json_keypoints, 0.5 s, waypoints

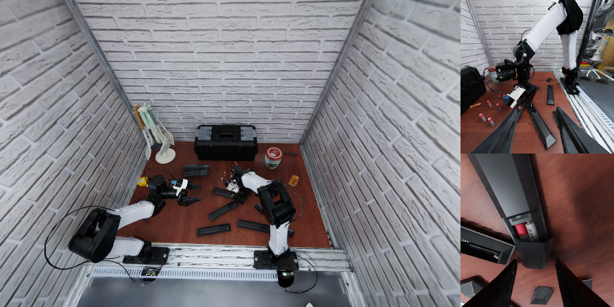R 299 -155 18, 0 0 -100, 85 -52 0, 59. L 233 61 207, 3 -100 -4, -100 -3 1, 60. Camera -112 -102 932, 63 2 -77, 3 -100 -1
{"right": {"points": [298.9, -155.3, 137.7, 265.6, -134.1, 17.7, 332.8, -175.6, 17.7]}, "left": {"points": [229.4, 181.3, 212.8, 193.3, 60.2, 207.8, 273.2, 62.7, 207.0]}}

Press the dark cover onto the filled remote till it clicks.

{"right": {"points": [298.3, -152.5, 132.1, 264.0, -130.9, 12.2, 332.3, -173.1, 12.0]}, "left": {"points": [229.5, 181.2, 212.6, 193.3, 60.2, 207.6, 273.1, 62.7, 206.7]}}
